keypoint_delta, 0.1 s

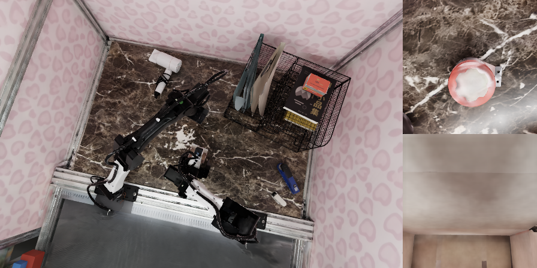R -20 1041 67, 25 74 63, 93 -1 -36, 96. L -36 953 276, 14 97 19, 85 -2 -53, 85. Camera 1068, 0 98 18, 100 0 0

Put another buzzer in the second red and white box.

R500497499497500503506496500 L500502499502501498494500501
